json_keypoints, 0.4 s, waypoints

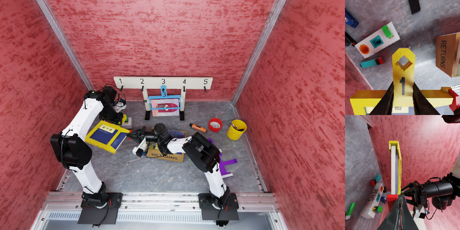R 276 171 209, 2 100 4, 5 -4 100, 0. L 368 259 201, 14 -4 -99, -36 -93 -1, 34. Camera -125 -63 881, 63 0 -77, 1 -100 0
{"right": {"points": [273.8, 51.2, 204.2, 276.0, 171.4, 199.2, 276.9, 170.6, 219.2]}, "left": {"points": [351.1, 264.0, 319.7, 358.3, 234.2, 200.6, 377.8, 284.4, 201.4]}}

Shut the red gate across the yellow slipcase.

{"right": {"points": [267.4, 37.7, 199.8, 268.7, 157.9, 192.3, 269.9, 157.4, 212.3]}, "left": {"points": [351.7, 263.7, 319.9, 363.6, 248.0, 201.0, 370.7, 266.7, 201.0]}}
